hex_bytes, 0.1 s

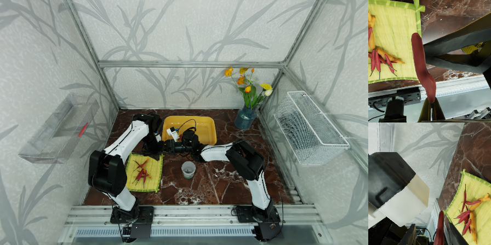R -130 701 409, -99 13 1, 13 96 26, 38. L -132 703 354, 17 96 -22, 99 -17 1, 2. Camera 868, 0 76 64, 100 0 0

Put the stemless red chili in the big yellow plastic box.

8007FF8107FC8027F297F8007FE7F9800800800FFF
